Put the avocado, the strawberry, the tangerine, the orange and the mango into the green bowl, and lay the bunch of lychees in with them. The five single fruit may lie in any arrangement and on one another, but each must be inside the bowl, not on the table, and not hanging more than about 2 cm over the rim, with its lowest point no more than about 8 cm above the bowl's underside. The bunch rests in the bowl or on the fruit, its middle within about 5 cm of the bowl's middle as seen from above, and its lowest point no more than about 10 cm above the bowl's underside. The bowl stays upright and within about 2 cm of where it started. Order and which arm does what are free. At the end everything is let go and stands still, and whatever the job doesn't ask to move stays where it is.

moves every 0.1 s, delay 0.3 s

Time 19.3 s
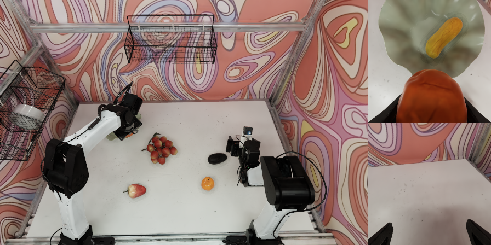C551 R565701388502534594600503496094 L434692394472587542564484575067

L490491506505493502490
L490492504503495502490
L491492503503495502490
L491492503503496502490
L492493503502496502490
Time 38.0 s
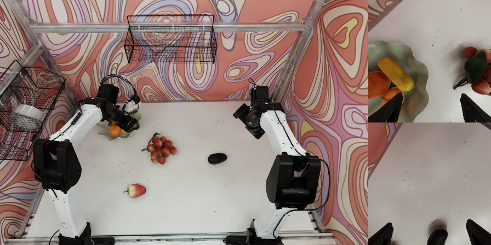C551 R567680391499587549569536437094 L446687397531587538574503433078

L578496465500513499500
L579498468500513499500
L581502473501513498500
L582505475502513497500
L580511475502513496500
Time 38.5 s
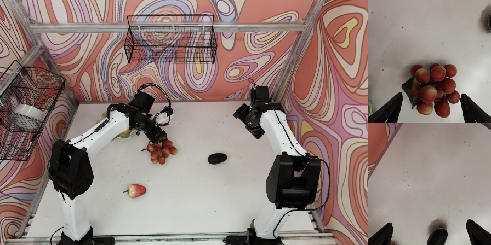C551 R567680391499587549569536437094 L480688382540588527556499417078

L579515476503513495500
L570514480503511495500
L563513483503510494500
L547505489503507494500
L536499493503505494500
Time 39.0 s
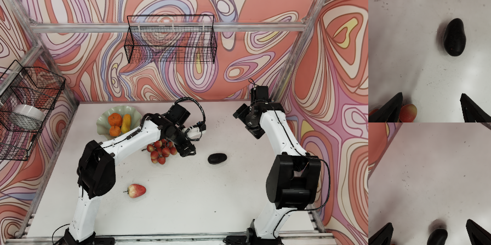C551 R567680391499587549569536437094 L515697369547587516535498406078

L523492498502502495500
L516488500502501496500
L512488500502500497500
L509490499502500497500
L508491498
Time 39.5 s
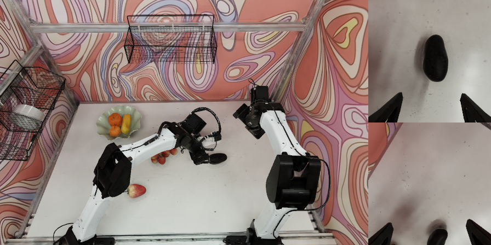C551 R567680391499587549569536437094 L526702366551585513528498404078

L508492497
L507493497
L505493498
L503493500
L501494502
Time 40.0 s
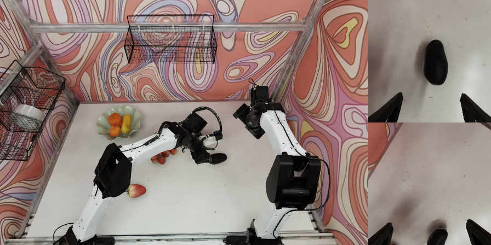C551 R567680391499587549569536437094 L528701366552584514527499404078

L500495502
L500496502
L499496502
L499497502
L499498501
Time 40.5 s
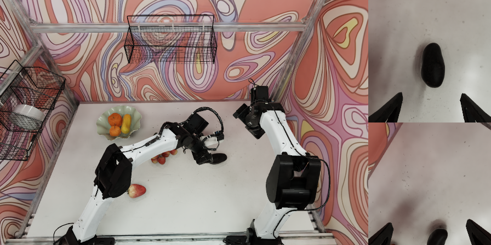C551 R567680391499587549569536437094 L529701366553584514528499404078

L499498501
L499498501
L499498501
L499498501
L499498501
L499498500
L499498500
L499498500
L499498500
L505503500
L510507500500498501500
L519521503500496501500
L527538503499494502500
L526557501497495504500
L521566501496497505500
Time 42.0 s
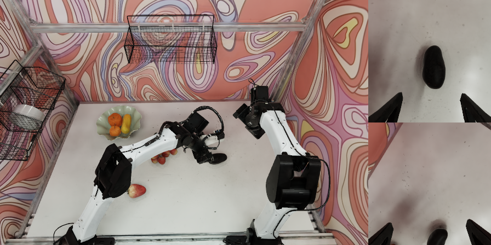C551 R567680391499587549569536437094 L530698367554582516528500404078

L513554502497497505500
L510536505499498502500
L507520503500498501495
L506515501500499501495
L504517499499499502491
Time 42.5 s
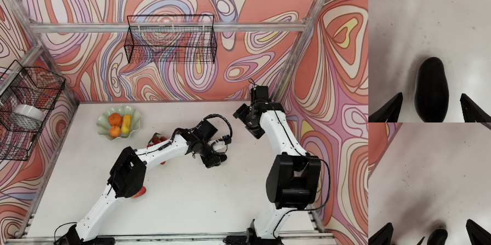C551 R567680391499587549569536437094 L538712368552584516532499405078

L502519498499499502493
L501522497498499503490
L500523496498500503494
L499522496498500504491
L499516497498500503494
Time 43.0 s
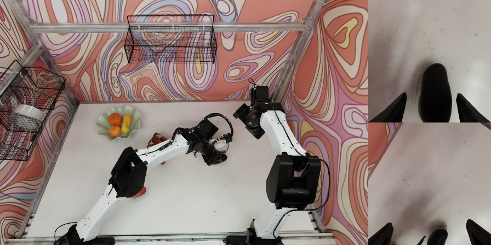C551 R567680391499587549569536437094 L540710369554582518532500405065

L499507498499500502460
L499499500500500500460
L499497501500500500460
L499497500500500500460
L500486500500500500460
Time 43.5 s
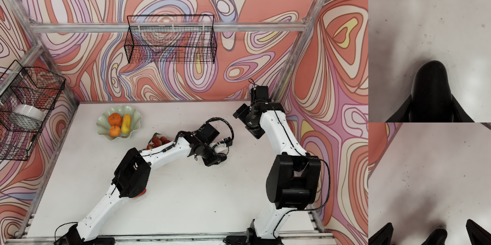C551 R567680391499587549569536437094 L540716368551584517532499405043

L500475500
L495453503500499500490
L488438504500497500490
L465439509499494502490
L443442514498490503490
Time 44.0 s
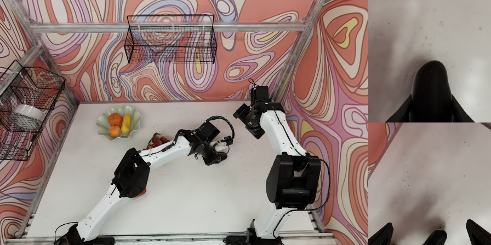C551 R567680391499587549569536437094 L540712368551584517533499405043

L423446521498486503490
L413447529499483502490
L412457530500483501490
L415468527500484501490
L416480523500484501490
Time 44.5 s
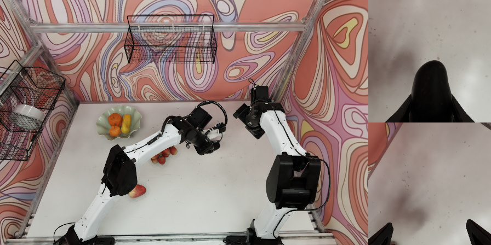C551 R567680391499587549569536437094 L526695373548586520541498409043

L417485524501484500490
L418486526502484499490
L419484529504485498490
L420484529506485498490
L421486527506486498490
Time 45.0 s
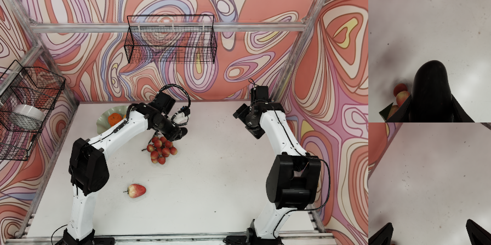C551 R567680391499587549569536437094 L491688384539588528562497422043

L423488526506487497490
L425489526506487497490
L435494521506490496490
L445497517506492496490
L465495511506496497490
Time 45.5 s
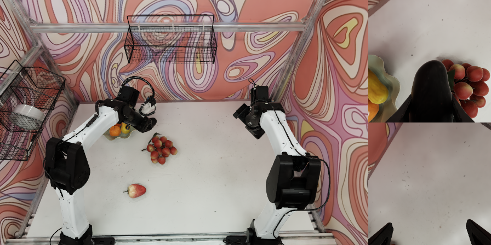C551 R567680391499587549569536437094 L457688397530587538580499440043

L478491508506499497490
L491488504505501497490
L497490501504502497490
L501490498503503497490
L500491498503503498490
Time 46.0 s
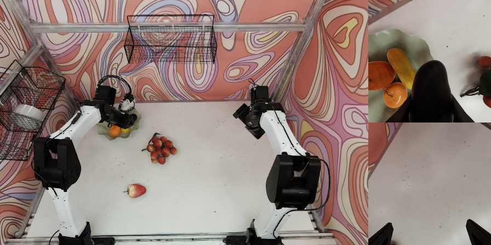C551 R567680391499587549569536437094 L437690403525586544588499452043

L500491498503502498490
L500491498503502498490
L499491498503502498490
L499490499503501499490
L500492500
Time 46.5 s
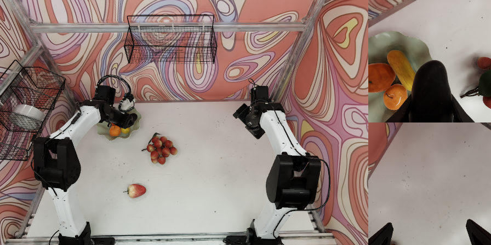C551 R567680391499587549569536437094 L437690403527585545587499451043

L501496500
hold
L501503499
L500503499
L500503500
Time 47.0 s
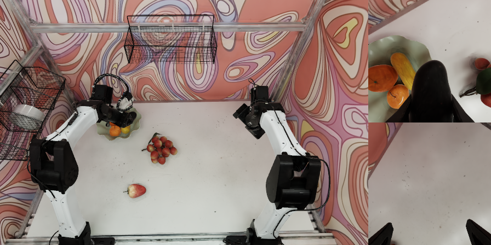C551 R567680391499587549569536437094 L437687403528584547587499450043

L501502500
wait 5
L498502504
L497503509
L496505521
L494507532
L491515537
L489522535496500500490
L492530522495501500490
L495536512495501500490
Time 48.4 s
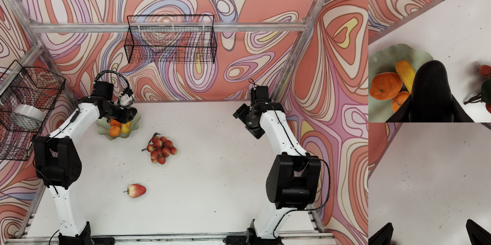C551 R567680391499587549569536437094 L436686410528582550587501450043

L498539502495501499490
L500540501497501499490
L499538501
L499533502
L499523503
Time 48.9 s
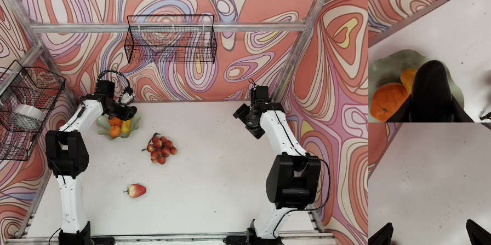C551 R567680391499587549569536437094 L434695418528584547587500450043

L499515503
L499513502
L499513501
L498514500
L498513500
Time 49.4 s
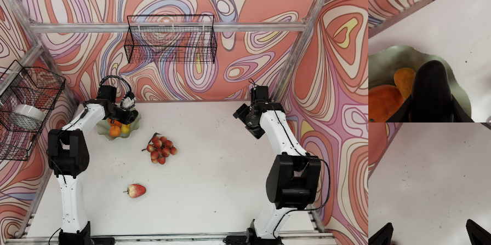C551 R567680391499587549569536437094 L434700418528584547587499450043

L498513499
L498510499
L499505499499500500517
L501500500500500500517
L501489500500500500516
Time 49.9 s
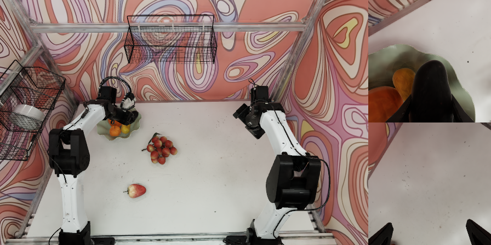C551 R567680391499587549569536437094 L434703418528584546586499450043

L501479500
L501458500
L501439501501501501500
L503440480499505503507
L504454456496508505507
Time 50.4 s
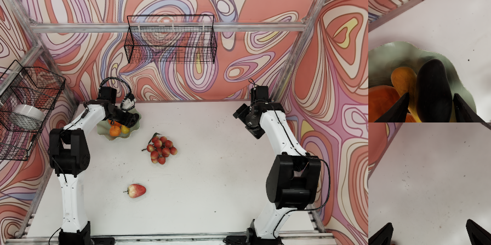C551 R567680391499587549569536437094 L433701418528584546586498450059

L507475423491512507515
L509474408493516509511
L512471404496520510517
L515473408499522510511
L513483409498523510506
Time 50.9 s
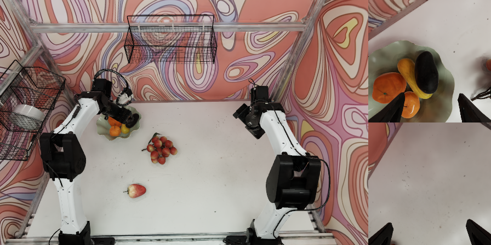C551 R567680391499587549569536437094 L433689407528587540583499444074

L510492407496523511500
L508500407495524511500
L507504406495524511500
L506514408495524510500
L505522411495524509500
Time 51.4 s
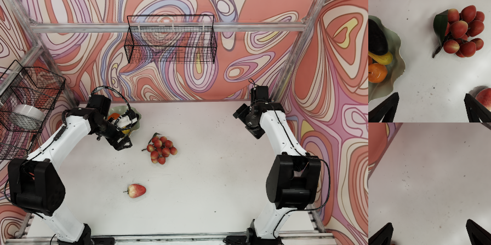C551 R567680391499587549569536437094 L440684371530592527564502423088

L502528424495522508500
L501531436496519507500
L499524456498514505500
L499517471499510504500
L498506488502505503500
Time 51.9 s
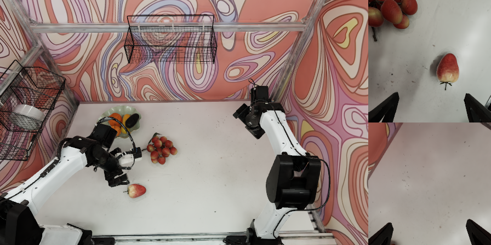C551 R567680391499587549569536437094 L445693336529595510537499407088

L498500494502503502500
L497498496502502502500
L497497496501501503500
L497497495501501503500
L496497494
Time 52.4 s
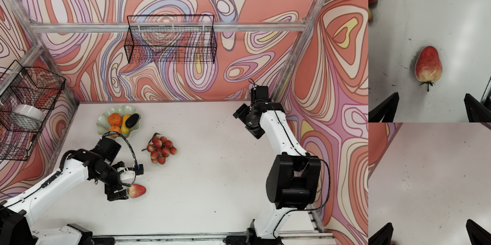C551 R567680391499587549569536437094 L446700327528596505528497404088

L496497494
L496499495
L497501495
L498502497
L499501498
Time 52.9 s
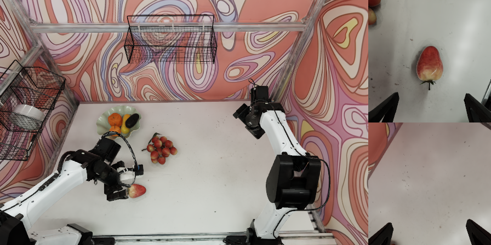C551 R567680391499587549569536437094 L445699327527596508527500404088

hold
hold
hold
hold
L503506503
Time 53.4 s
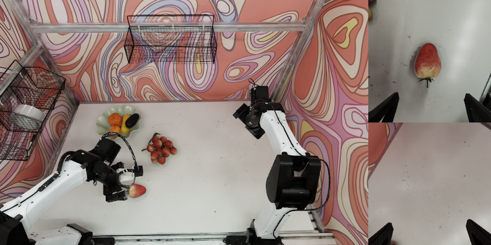C551 R567680391499587549569536437094 L445699326525597506526499404088

L506512506500501500500
L510527509501503500500
L514539513502504500500
L515542513503503499500
L515537516504501498500
L513524517506500497500
L511516517506499497500
L508507514505498498494
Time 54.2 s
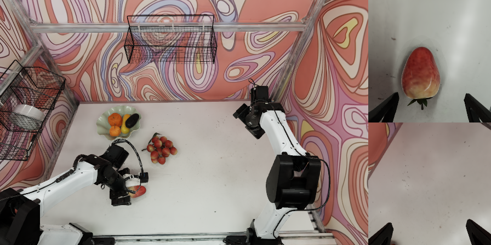C551 R567680391499587549569536437094 L447712325523597501522496403088

L506504511504498498494
L504502507502498499491
L502502505501499499494
L502501504501499500491
L502501504501499500493
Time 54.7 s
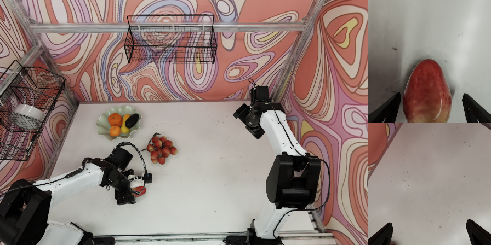C551 R567680391499587549569536437094 L450717328525597505522500402080

L501501504501499500490
L501500503500499500494
L501499502500500500460
L500499502500500500460
L501498502501500499460
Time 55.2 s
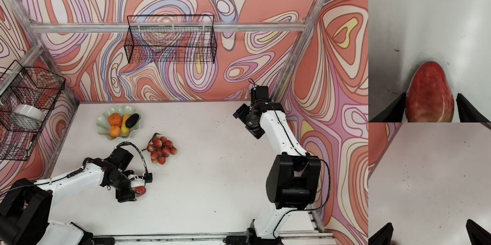C551 R567680391499587549569536437094 L450717329525597506522500403066

L501497502501500499460
L501489502500500499460
L501480501
L498458507501496500490
L495439511502491500490
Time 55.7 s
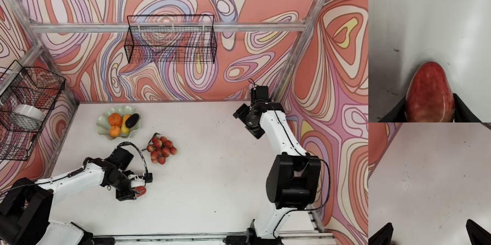C551 R567680391499587549569536437094 L450717329525597506523500403054

L485430526504481501490
L473432536504472502490
L460447547503464502490
L456459554503461501490
L454477563503460499490
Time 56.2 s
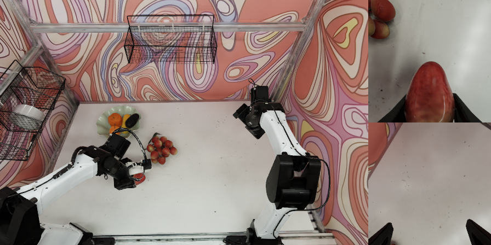C551 R567680391499587549569536437094 L449696340525595517536507407054

L454487570505460497490
L455493575508460494490
L456492581512460492490
L462490578514465491490
L467488572515469491490
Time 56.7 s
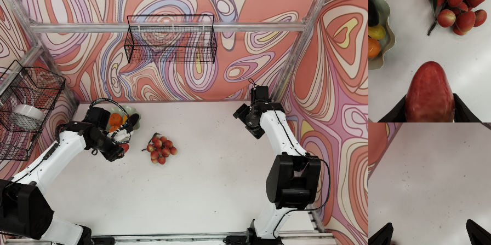C551 R567680391499587549569536437094 L433686362515594530574509433054

L476487555514476493490
L483487541512482494490
L490487527509489497490
L493488519507494498490
L494489514506496499490
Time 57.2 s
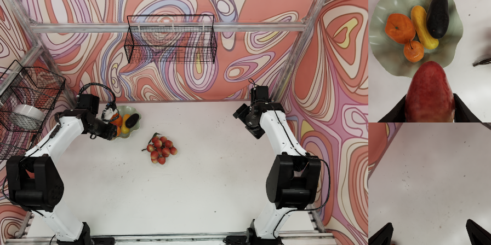C551 R567680391499587549569536437094 L419687386508590543595507468054

L495490511505497500490
L495490510505498500490
L495490510505498500490
L496492509505499500490
L497494506503499500490
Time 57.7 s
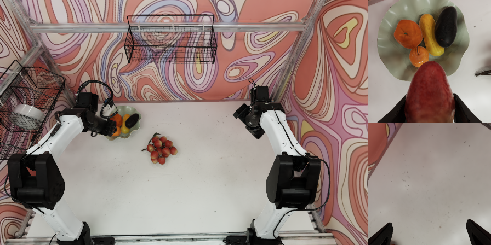C551 R567680391499587549569536437094 L418686389507588547597505475054

L499497503
hold
hold
hold
hold
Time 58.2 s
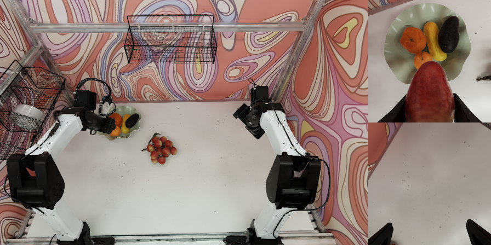C551 R567680391499587549569536437094 L417683392507586550597506476054

L501503504
L502504509
L505511519
L507516525
L507529520
L505538513
L505541504
L505544500
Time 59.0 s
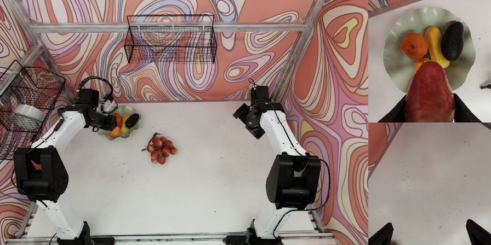C551 R567680391499587549569536437094 L417689399506586550597506477054

L505537498
L506527499
L506515500
L506509499
L506509496
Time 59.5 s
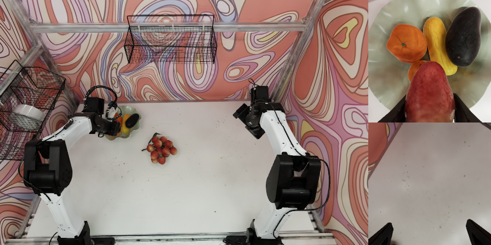C551 R567680391499587549569536437094 L417701400506587550597506478054

L506510494
L505511493
L505509493
L503506495
L501503498
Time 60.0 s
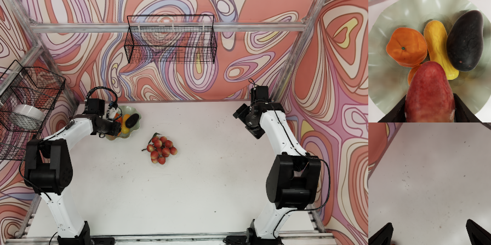C551 R567680391499587549569536437094 L418702401506585552597506477054

L500501499500500500516
L500500499500500500516
L500490499500500500515
L501479499
L502455499
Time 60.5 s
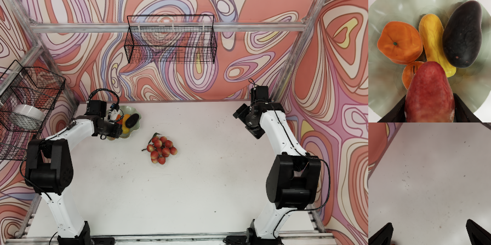C551 R567680391499587549569536437094 L419704400507586550597506477069

L503430501
L509422499502500500500
L514427491500500500500
L532453473496500499500
L548474462494500499500
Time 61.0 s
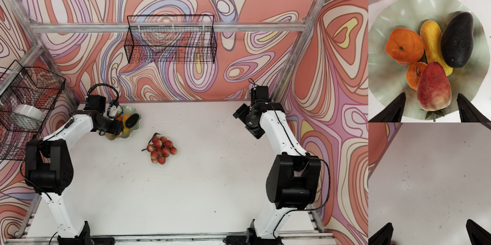C551 R567680391499587549569536437094 L419695402507587550597506477069

L562493453493500499494
L568503450493499499494
L566511452493497498494
L563513456494495498500
L552510464496494498500
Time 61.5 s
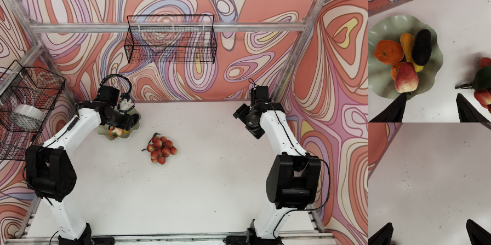C551 R567680391499587549569536437094 L439685394509588546596504472066

L544506471498493498500
L528502482499493499500
L517501489500494499500
L505500496500495500500
L498501499500496501500
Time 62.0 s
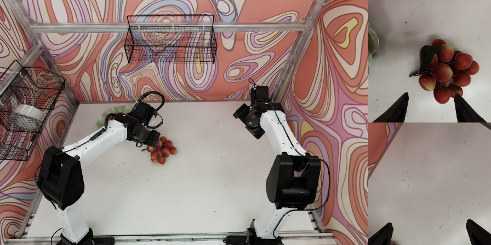C551 R567680391499587549569536437094 L466692377512592537595500470062

L496501500499497501500
L496501500
L496501500
L496500500
L496499500
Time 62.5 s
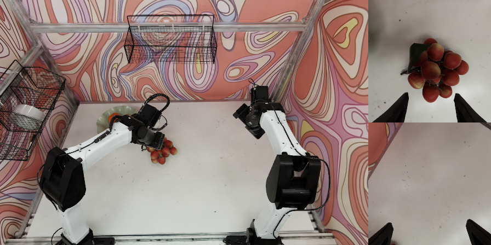C551 R567680391499587549569536437094 L470692376511592538597499474062

L497499499
L497499499
hold
hold
hold
L501498501
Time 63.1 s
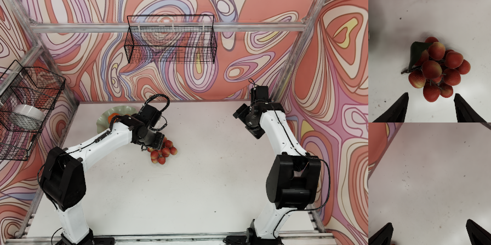C551 R567680391499587549569536437094 L469693375510592537597500474062

L501498501
L501498502
L503501506
L505504511501501500500
L507516516501502500500
L508527520502503500500
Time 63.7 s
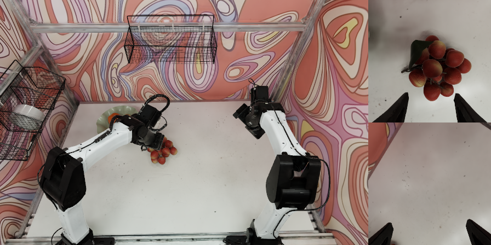C551 R567680391499587549569536437094 L469693375510592537597500474062

L507531520502503499500
L506530519503503499500
L504521514503502498500
L503516509502502498500
L501511504
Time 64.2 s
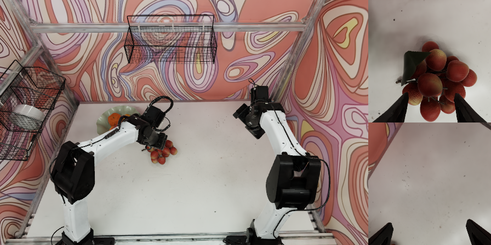C551 R567680391499587549569536437094 L471701380509593536596501474062

L500509502
L500508500500502499492
L499508498499502500492
L499508498499502500492
L499508497
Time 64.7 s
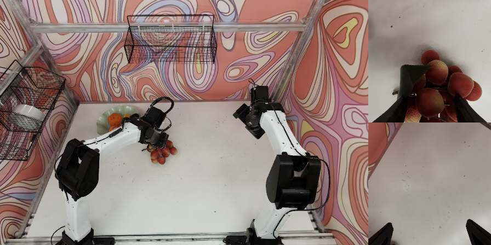C551 R567680391499587549569536437094 L472703384511591539596500474060

L499507498499502500494
L500505499499501499495
L501502499499501499460
L501501499499501499460
L501501499500501500472
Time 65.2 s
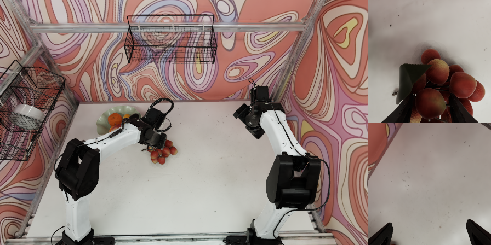C551 R567680391499587549569536437094 L472705383511592539596501472047

L500500499500500500473
L500490499500500500473
L500480499500500500473
L497459501500493499490
L494440504501485497490
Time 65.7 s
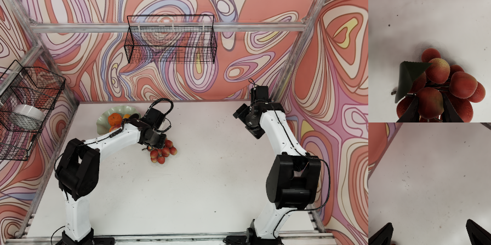C551 R567680391499587549569536437094 L472705383511592539596500472027

L485432513504472494490
L474436517505462492490
L462444518505455491490
L456446520506452490490
L456446521508452489490
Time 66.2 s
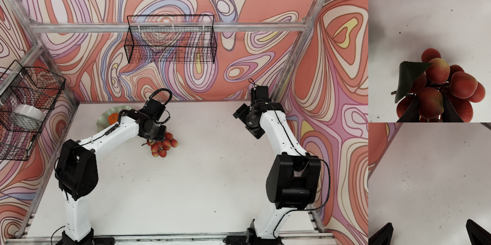C551 R567680391499587549569536437094 L472693386511591540599496484027

L458446522509452488490
L463454519508457489490
L467462515507462491490
L474474508505471494490
L479481504504478496490
